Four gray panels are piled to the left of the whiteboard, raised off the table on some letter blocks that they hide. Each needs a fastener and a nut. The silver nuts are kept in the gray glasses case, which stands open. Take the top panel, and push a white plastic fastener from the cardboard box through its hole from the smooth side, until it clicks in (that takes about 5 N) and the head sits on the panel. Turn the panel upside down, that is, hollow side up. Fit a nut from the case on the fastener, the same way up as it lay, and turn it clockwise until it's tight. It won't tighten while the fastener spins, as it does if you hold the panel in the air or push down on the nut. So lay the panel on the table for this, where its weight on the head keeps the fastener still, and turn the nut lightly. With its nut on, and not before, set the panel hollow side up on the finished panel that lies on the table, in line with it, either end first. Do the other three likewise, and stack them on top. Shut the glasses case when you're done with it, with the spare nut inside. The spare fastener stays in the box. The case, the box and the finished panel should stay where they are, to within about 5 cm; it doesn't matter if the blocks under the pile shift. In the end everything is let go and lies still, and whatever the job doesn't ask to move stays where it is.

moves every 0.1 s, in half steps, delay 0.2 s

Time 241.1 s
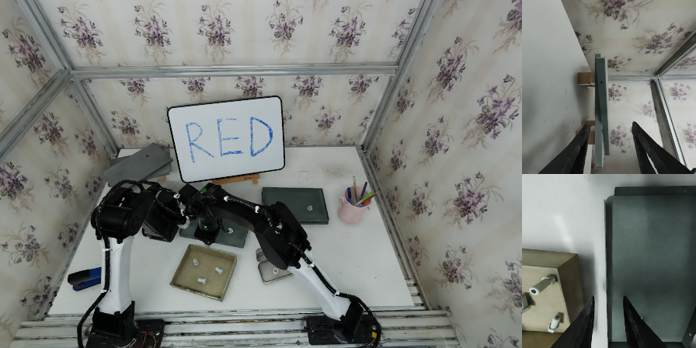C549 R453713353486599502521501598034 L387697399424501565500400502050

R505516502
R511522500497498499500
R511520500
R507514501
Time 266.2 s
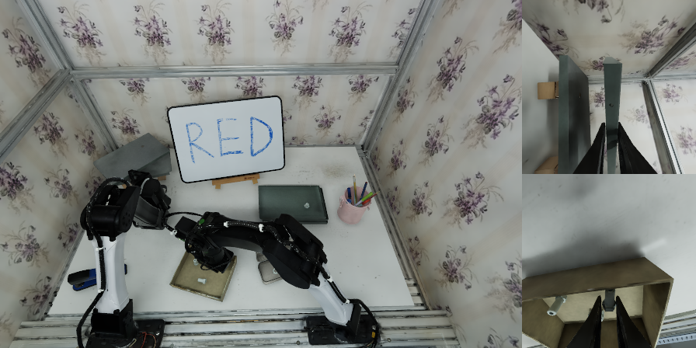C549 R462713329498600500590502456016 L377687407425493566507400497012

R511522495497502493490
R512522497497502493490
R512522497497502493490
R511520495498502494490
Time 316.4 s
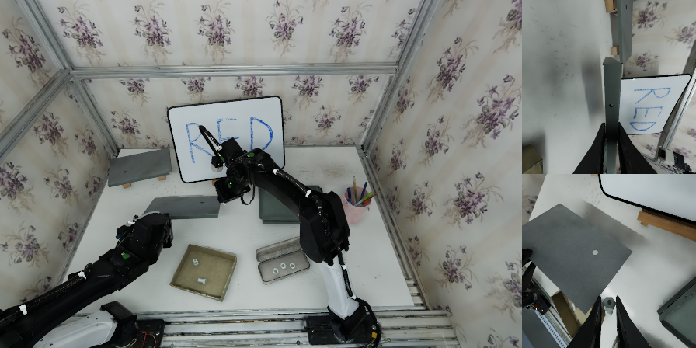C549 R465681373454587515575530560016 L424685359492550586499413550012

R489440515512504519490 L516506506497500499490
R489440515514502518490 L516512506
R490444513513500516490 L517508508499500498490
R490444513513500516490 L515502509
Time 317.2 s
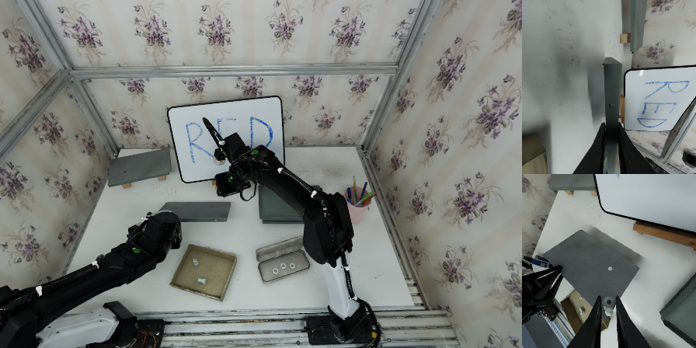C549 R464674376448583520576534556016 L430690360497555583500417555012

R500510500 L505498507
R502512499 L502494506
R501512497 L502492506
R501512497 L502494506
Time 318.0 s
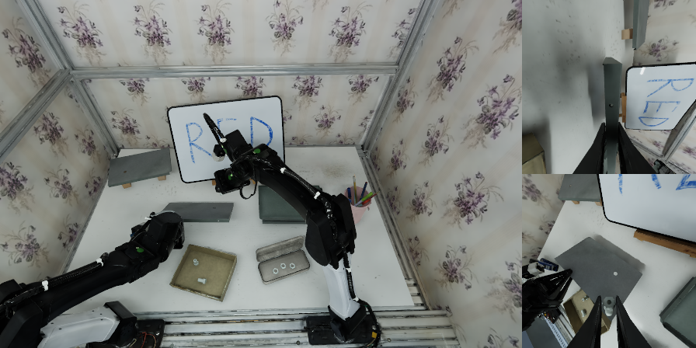C549 R463671377446581523575534557016 L431691360498556583500417556012

R501512497 L495494504
R501512497 L497496503
R500508500 L499496503
R501506502 L499496503
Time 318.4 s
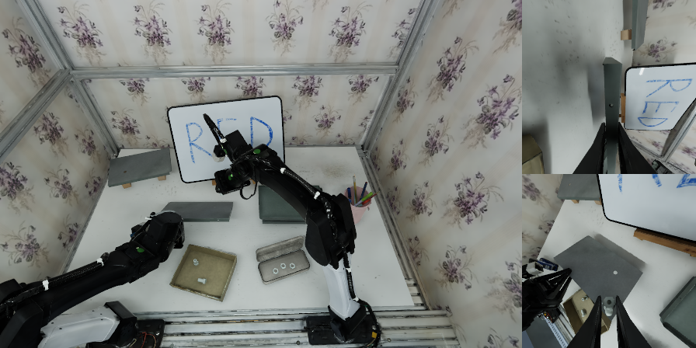C549 R464672376446581522575534557016 L431691361497555583499416555012

R500504500 L501496502
R500504500 L501496502
R500504500 L501496502
R501504502 L501496502
R501504502
R500504500
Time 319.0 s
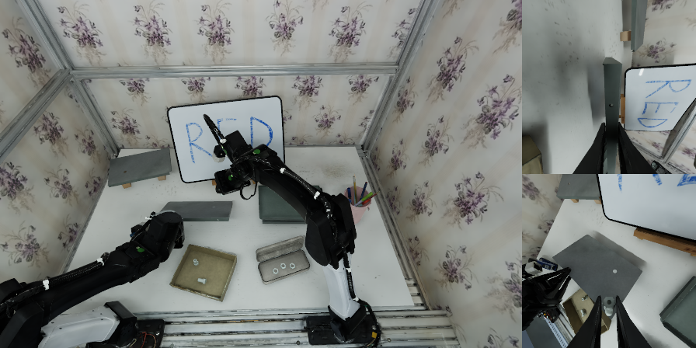C549 R464672376446581522575534557016 L431691361497555584499416555012

R500504500
R500504500
R501504502
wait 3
L503504501
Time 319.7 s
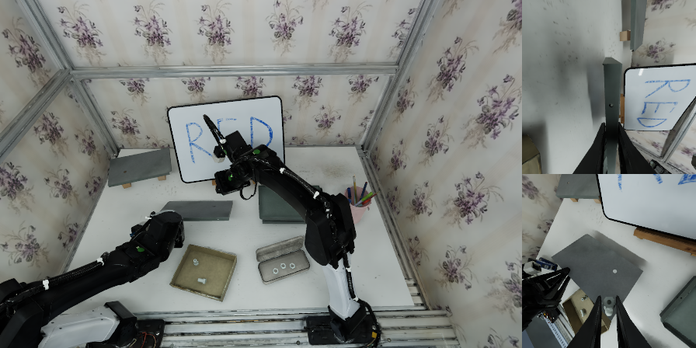C549 R464673376447582522575534557016 L431690361497555584499416555012

L503506503501500497490
L503512503
L501518502
L499524498
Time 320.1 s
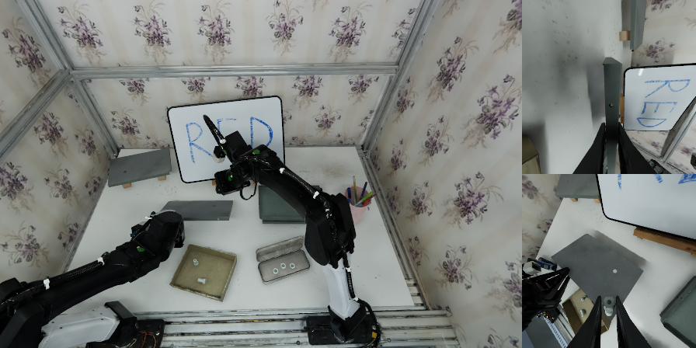C549 R464673376447582522575534557016 L431690361497554584499416554012

L498530494
R490522513502494506490 L496536491
R482548529505488511490 L495538489
R476570541505484517490 L493538490
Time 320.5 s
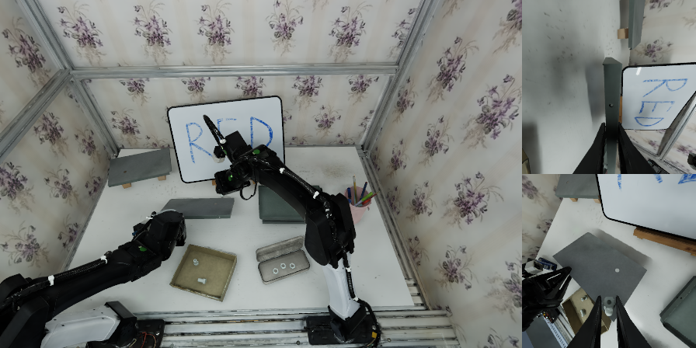C549 R464673376447582522575534557016 L432690363498552585498415552012

R477556534504486515490 L493530490
R481546526506488513490 L493530490
R478528516507488510490 L495532489
R482530514506490508490 L495534489
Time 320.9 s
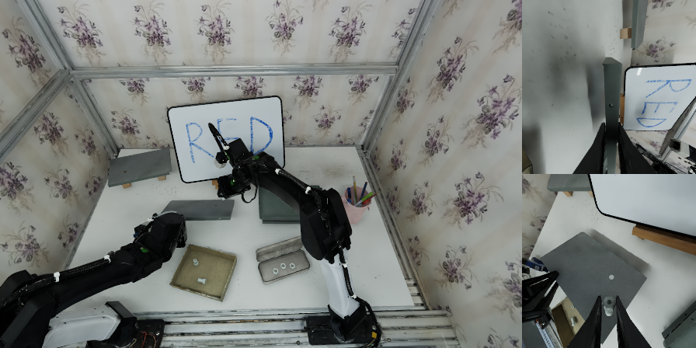C549 R463684381444581519573536558016 L432692363498552585498415552012

R484528509504492505490 L493534488
R487532506502494504490 L493532488
R488526503502494504490 L492532486
R486524502500494504490 L492532486494500502490
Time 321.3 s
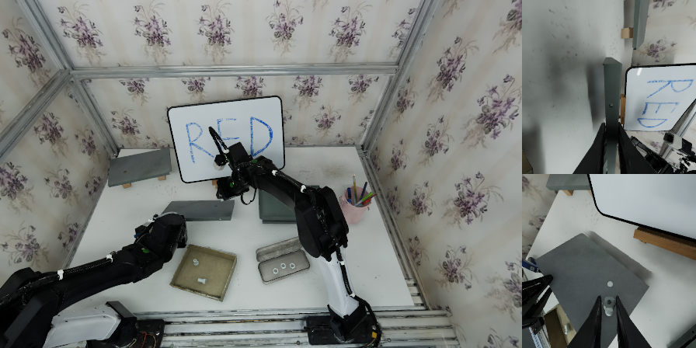C549 R461688383442579519570537561016 L432694363498552585498415552012

R487522501499494503490 L492534486493500503490
R487522499 L492532486493500505490
R487518499 L492532486495500504490
R487514501499496503490 L492530486494500502490
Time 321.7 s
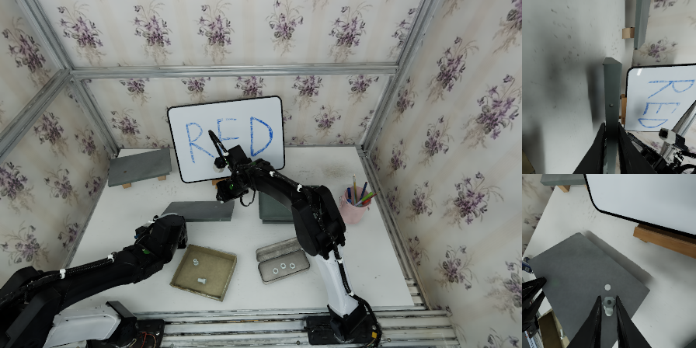C549 R461692383442580519570537561016 L432695363498552585498415552012

R489514500 L492530486493500503490
R489512500 L492528486493500503490
R489504500 L492526486494500502490
R489496500502496506490 L492526486494500502490
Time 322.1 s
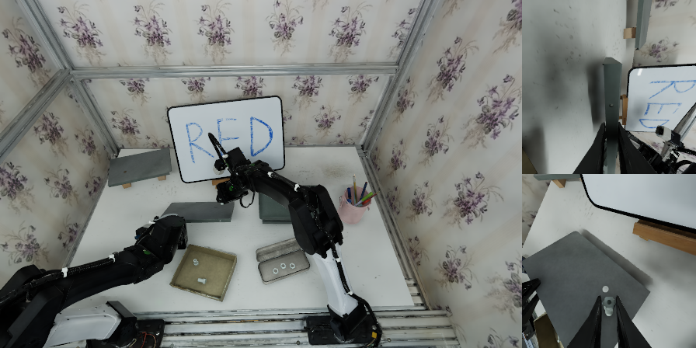C549 R460696384443581517571537560016 L432696362498553585498415553012

R489494500502496506490 L492526486494500502490
R491494499502496506490 L493522488494500502490
R491496499 L497514493
R493496499 L498506496
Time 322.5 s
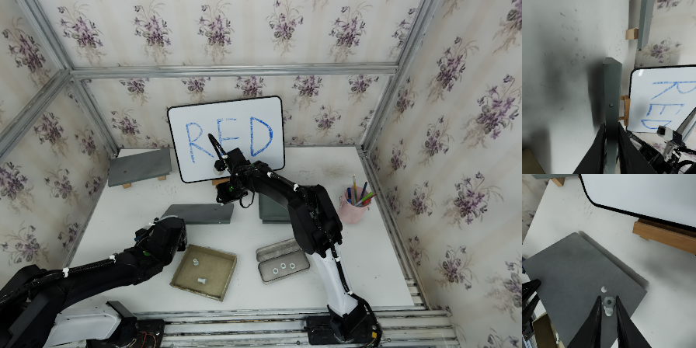C549 R460697384443580518571537560016 L431698361497554584499416554012

R495498498 L499504498
R497500497 L499504498
L499504498
L501504497
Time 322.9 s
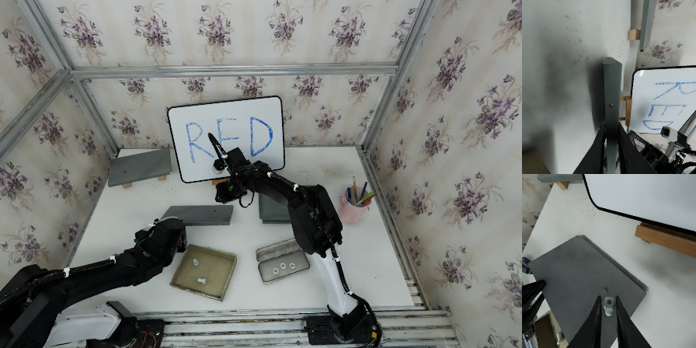C549 R459696384441579518569538561016 L431698361497554584499416554012

R501504497 L501504497
R501504497 L499504498
L499504498
L499504498
L499504498
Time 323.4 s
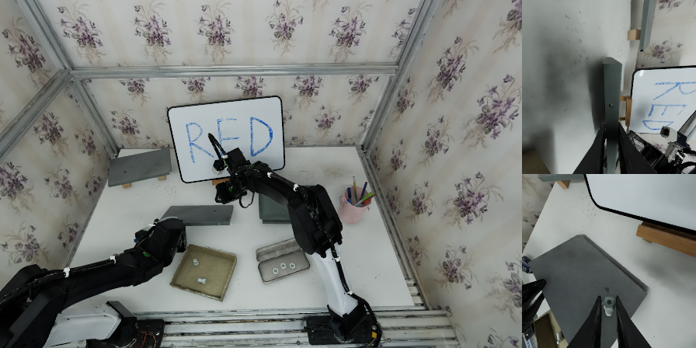C549 R459696384441579517569538562016 L431698361497554584499416554012

L499504498
L499504498
L501504497
L501504497
L499504498
L499504498
L499504498
L499504498
L499504498
R487506501 L499502498
R477512503503502501490 L500500500
R471516504503502503490 L502498499
R474516505
R482514508
R486516508
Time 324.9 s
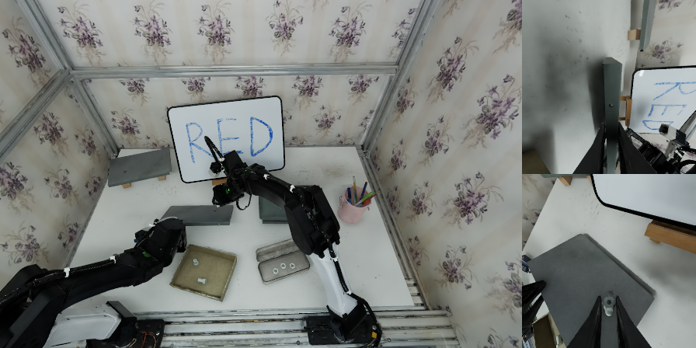C549 R457698382441579516568538563016 L431698361497554584498416554012

R490518507
R493520505
R500520504
R502520506497504497490
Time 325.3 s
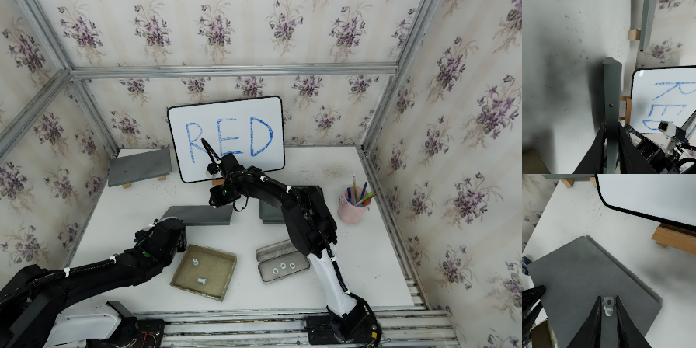C549 R453699382439578517567538564016 L431698361497554584498416554012

R504520505
R503514507
R503508507
R503504507
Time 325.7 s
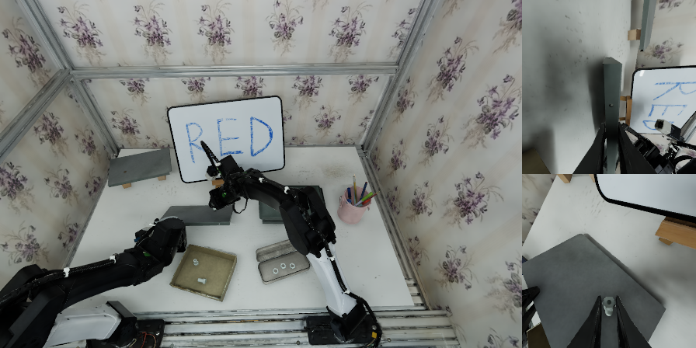C549 R453702382440578517567538563016 L431698361497554584499416554012

R503504507
R503504507
R503504507
R503504507
R503502507
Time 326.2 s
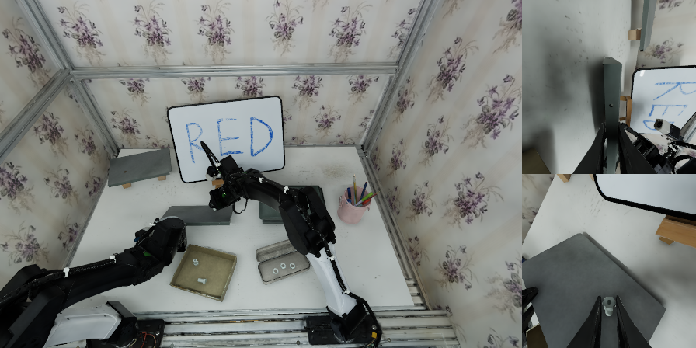C549 R453702382440578516568538563016 L431698361497555584499416555012

R501498506
R500496504
R499494503
R499494503
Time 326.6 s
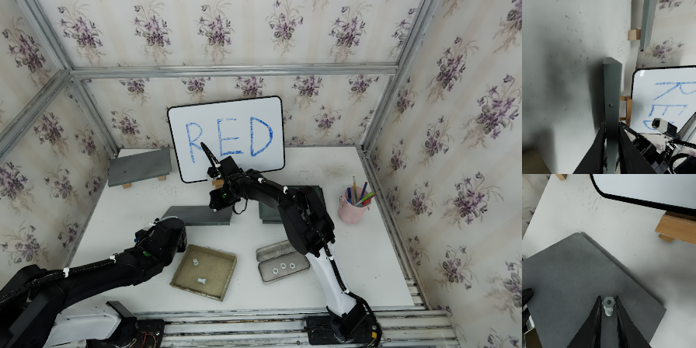C549 R453703382441579516568538562016 L431698361497555584499416555012

R499494503
R498494501
R498494501
R498496501
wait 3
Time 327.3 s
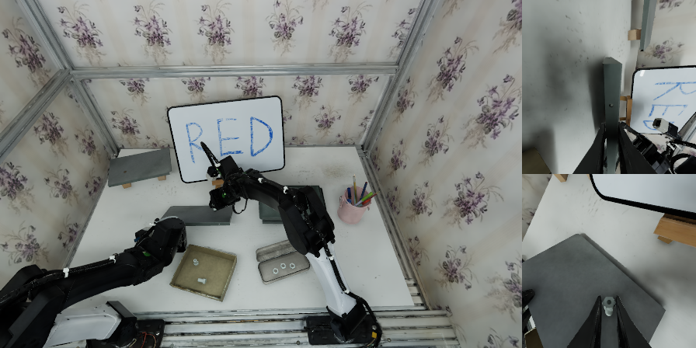C549 R453703382441579517568538562016 L431698361497555584499416555012

hold
R500506500
R500510500
R500514500
R500516500
R500520500
R500522500
R501524497
R502524495
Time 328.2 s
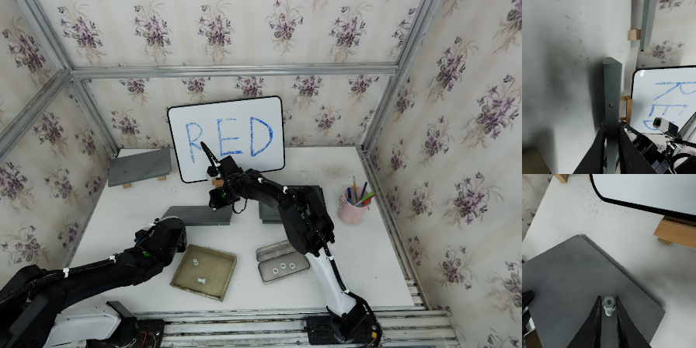C549 R453703383440578517568538562016 L431698361497555584499416555012

R503526492
R504528489
R504528489
R503528492
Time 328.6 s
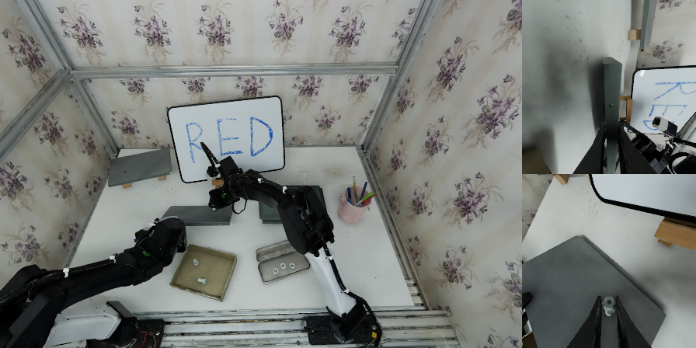C549 R453704383440578518568538563016 L431698361497555584499416555012

R504522494504504505490
R504518494511508511490
R506512493516512517490
R507504495519514518490
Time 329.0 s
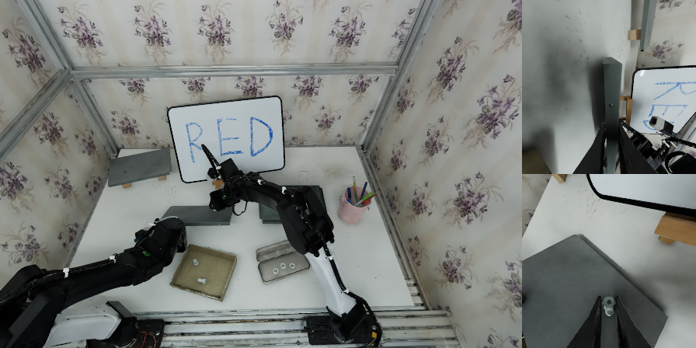C549 R453705383439577519568539562016 L431698361497555584499416555012

R507502495519514518490
R506502498520514515490
R505504496513512510490
R505504496509508505490
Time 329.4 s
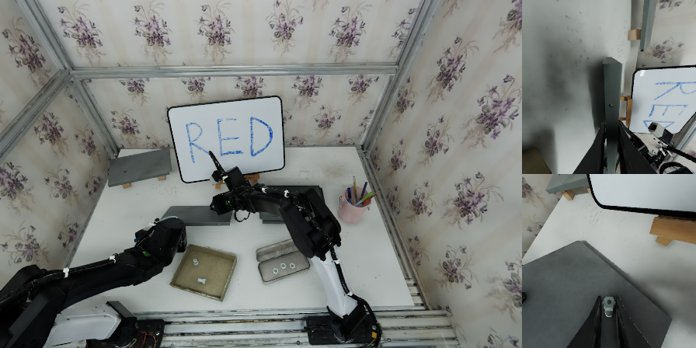C549 R453706382433569527567540562015 L431698361497555584499416555012

R506508493504504498490
R505508491
R505508491
R505508491
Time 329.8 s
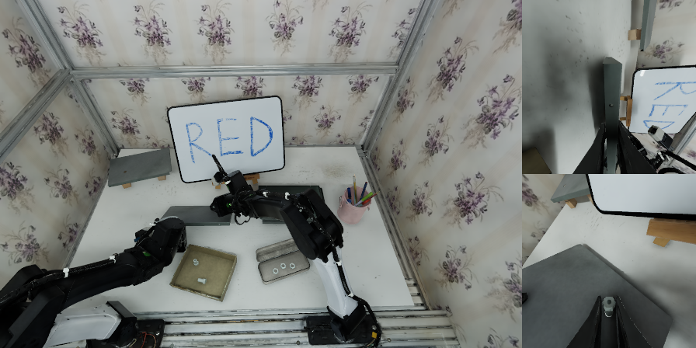C549 R453706382431565532567541561015 L431698361497555584499416555012

R505508491
R505508491
R505508491
R505508491
R505508491
R505508491
R511506489500502496508
R513504486
R518502481
R522500480
R525498476
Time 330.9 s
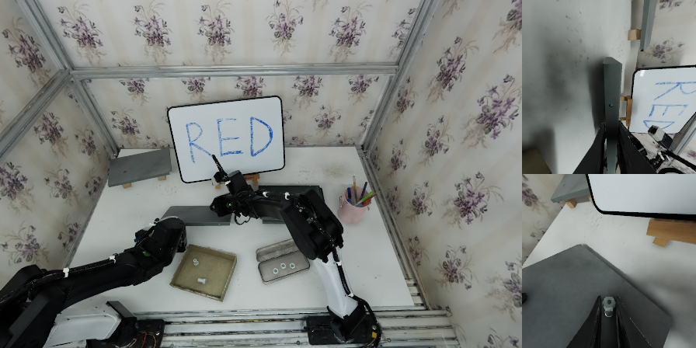C549 R453706382431565533567541561016 L431698361497555584499416555012

R525494476
R523494477
R520494481 L496500502
R516496482 L496500502
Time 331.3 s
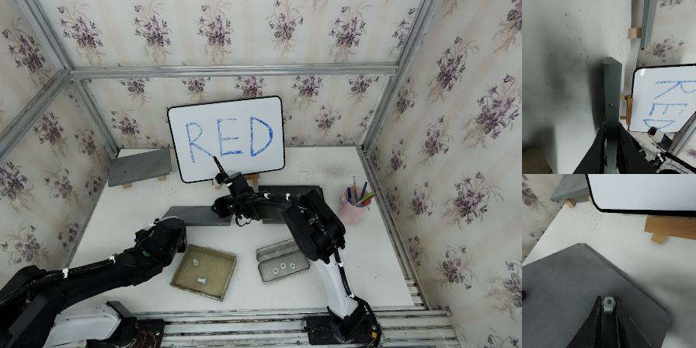C549 R455706381431564534568540561016 L432698361498555584499416555012

R516496482 L496502502
R517496484
R516496482
R513496486 L494500502
R509498490 L492502501
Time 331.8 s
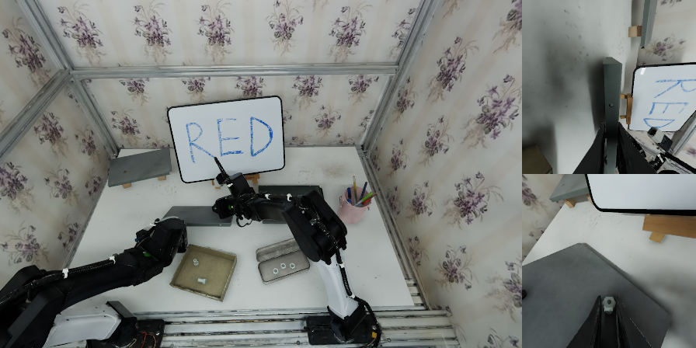C549 R456705381432565534569540561016 L432698361499555584499416555012

R504500489 L489502500
R502502490 L487502501502496504490
R501502491 L487502501502496504490
R501502491 L487502501502494504490
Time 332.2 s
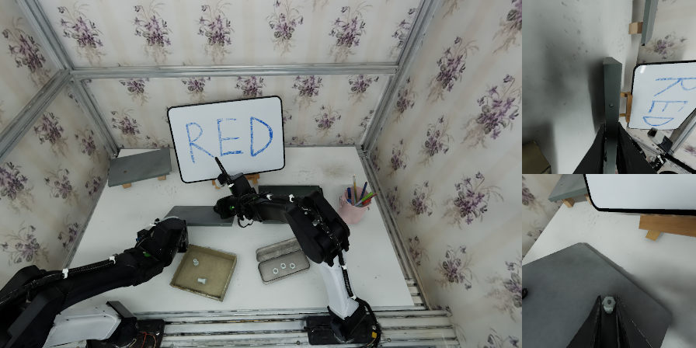C549 R457705380433565536570539560016 L433698361501555584499416555012

R499502492 L487502501502494504490
R499502492 L487502501502494504490
R501504491498496501509 L487502501502494504490
R501504491 L487502501500494504490
R502504488 L487502501500494504490
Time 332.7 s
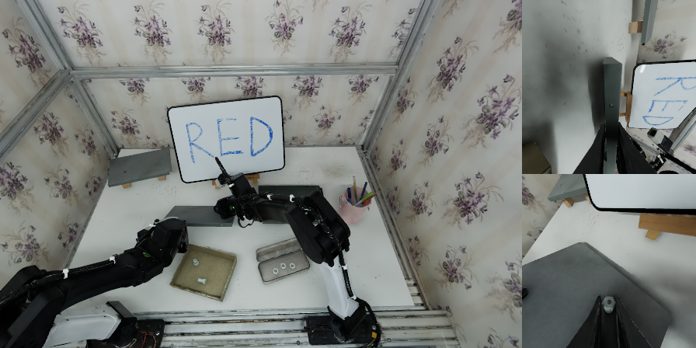C549 R457705380433565536570539560016 L433698361501554584499416554012

R502504488 L486502502500494504490
R502506488 L486502502500494504490
R500508489 L487502501500494504490
R498508490 L487502501502494504490
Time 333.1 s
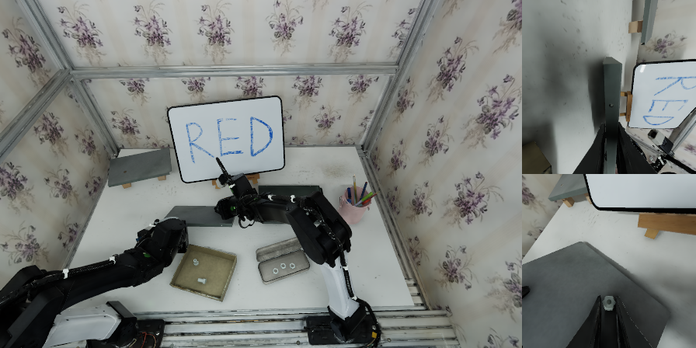C549 R458704379433565536570539560016 L433698360501554584499416554012

R497508493 L487502501502494504490
R497508493 L486502502502494504490
R495508493 L486502502500494504490
R495508493 L487502501499494503490
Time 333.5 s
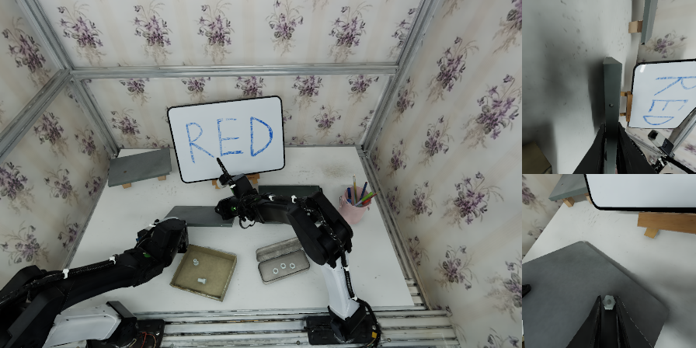C549 R458704379433565536570539560016 L433698360501554584499416554012

R495508493 L487502501499494503490
R495508493 L487502501499494503490
R495508493 L487502501499494503490
R496508495 L487500501501494502490
R496508495 L487502501501494502490
R496508495 L487502501499494503490
R496506495 L487502501499494503490
R496506495 L487502501499494503490
R496506495 L487502501499494503490
R496506495 L487502501499494503490
R496506495 L487502501499494503490
R496506495 L487500501501494502490
R496506495 L487502501501494502490
R497506497 L487502501499494503490
R497506497 L487500501501494502490
R497504497 L487500501501494502490
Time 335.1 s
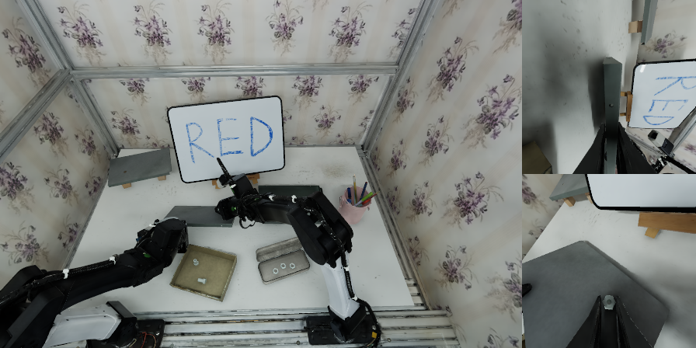C549 R458704379433565535569539561016 L433698360501554584500416554012

R497502497 L487500501501494502490
R499502498 L490500502500494500490
L490500502500494500490
R499502498500500500514 L490500502500494500490
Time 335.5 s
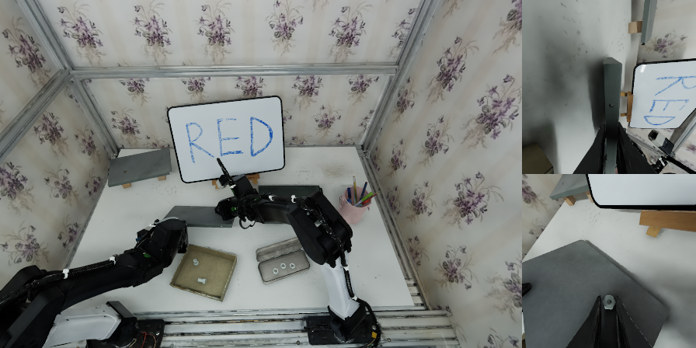C549 R458705379432565534569539561016 L433698360501555584501416555012

R499502498500500500507 L490500502500494500490
R502500504 L496500500
R509498511503506497500
R510500513503506497500
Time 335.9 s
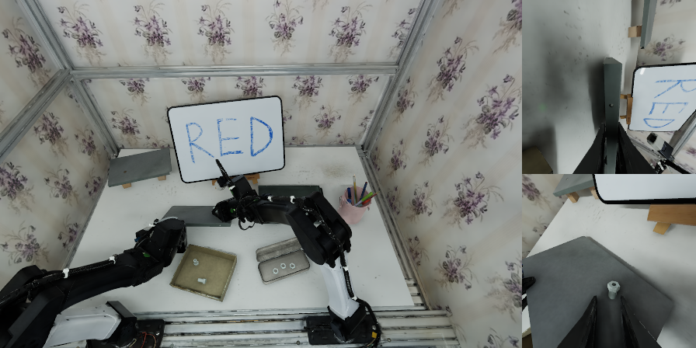C549 R457705377431565532567541562025 L432698361499554584500416554012

R509500511503506497500
R509500511503506497500
R511492515500504496500
R512486517498504494500
R512480519496502491500
R513476520496500491500
R514472522496500491500
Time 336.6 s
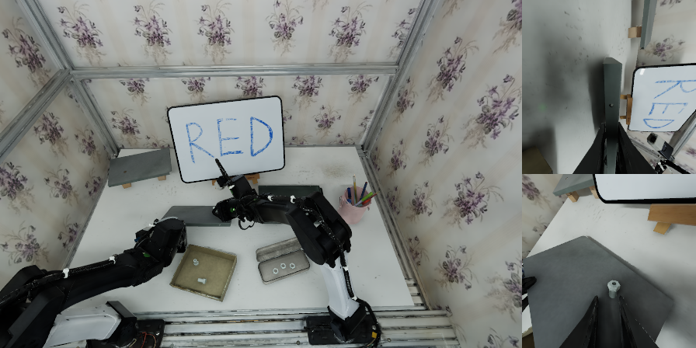C549 R457705377432566531567541562024 L432698361498554584499416554012

R514470522497498493500
R510472524 L506500499
R509474527 L511500500500508500490
R504474529508502503500 L515498500500510500490
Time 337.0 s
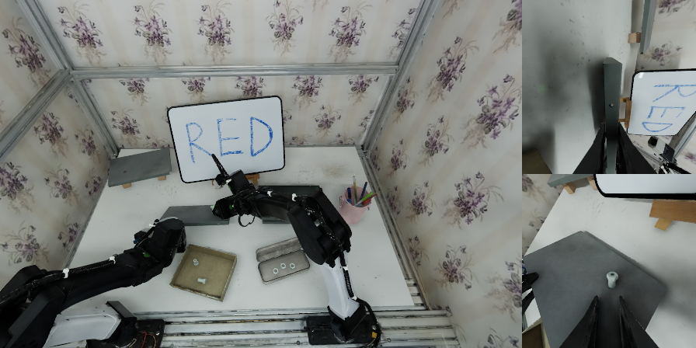C549 R458703376435572525568540561024 L430698361495554584497416554012

R502474530509502505500 L516498502499508498490
R503472532509502505500 L516498502501508497490
R503472532509504505500 L515498500501508497490
R499472529509504505500 L513498501501508497490
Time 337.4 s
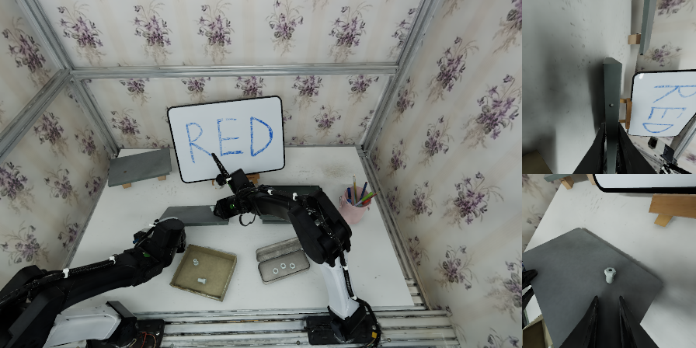C549 R459704376436573524568540561024 L430699360494554584497416554012

R496476521509502505500 L513498501499508498490
R495484513508500503500 L513498501501506497490
R496488511505500502500 L512498502501506497490
R497490508 L510498502
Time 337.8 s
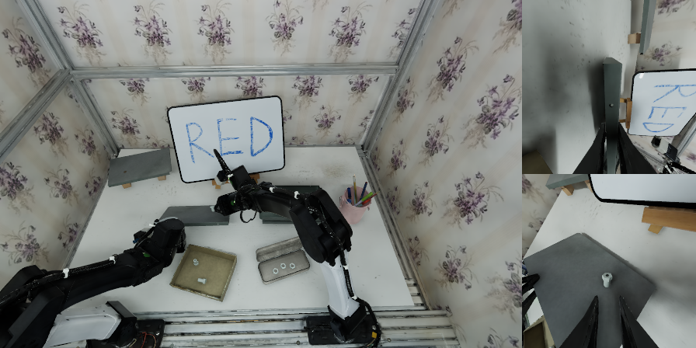C549 R459702378435572525569540560024 L430698361495554584498416554012

R497492508 L505498502
R500496504 L504498500
R500498504
hold
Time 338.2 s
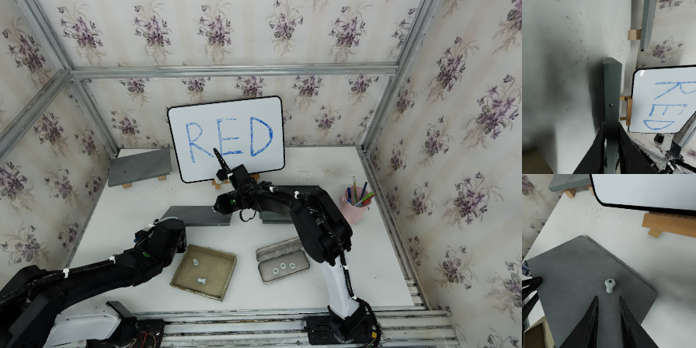C549 R459701379435571526568540561024 L431698361497554584499416554012

hold
hold
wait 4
R487504514502500499484
R474506531502500499484
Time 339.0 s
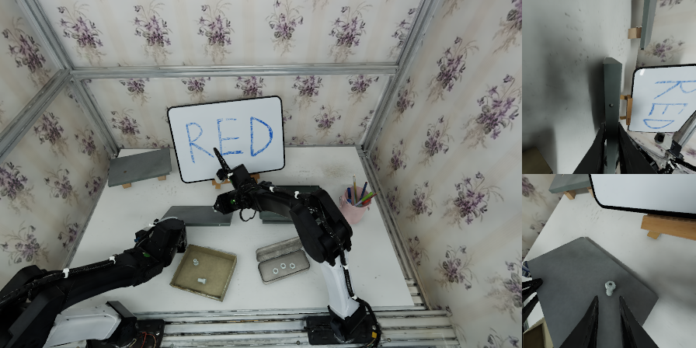C549 R459700379435571527568540561024 L431698361498554584499416554012

R468514531502500499493
R474526520
R488530498496500495500
R496526491
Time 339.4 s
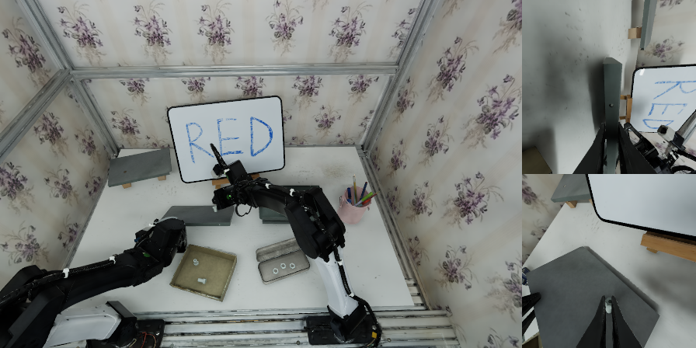C549 R454700385434569529568539562005 L431698361498554584499416554012

R499518487
R498518486
R504534470491498495500
R512550456485496491500
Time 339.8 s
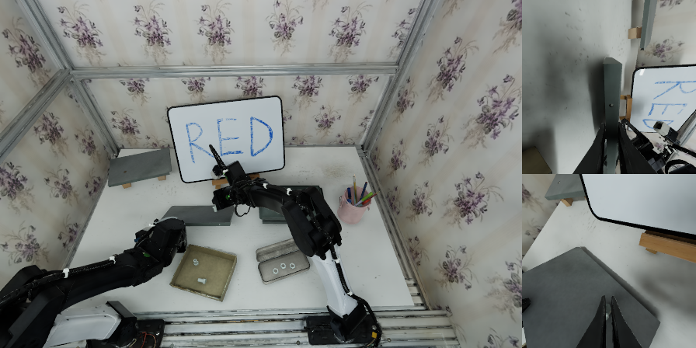C549 R454702386435570530569538562005 L431698361498554584499416554012

R519566442478496485500
R520568435476494484500
R518560440477496486500
R522570430473494483500
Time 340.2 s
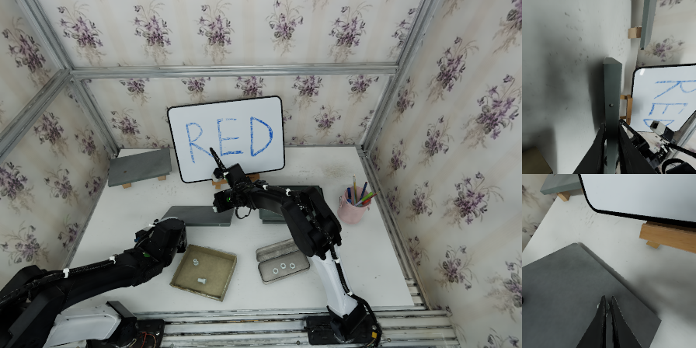C549 R455705385436571529569538561005 L431698361498554584500416554012

R526580419469494478500
R530588413465494478500
R532588412464494476500
R532592408463492475500
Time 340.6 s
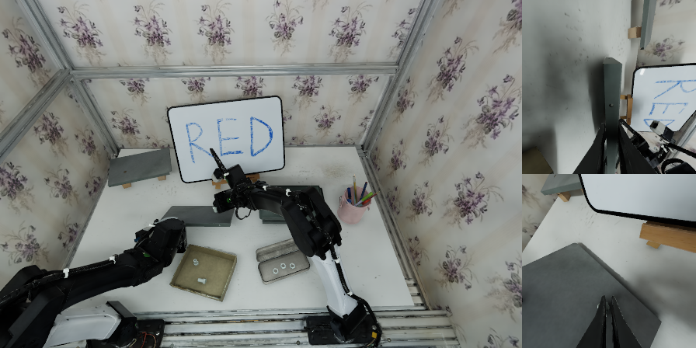C549 R455705385435570529569538562005 L431698361498554584500416554012

R534596403460492473500
R535600400458492472500
R535600400458492472500
R535600400458492472500
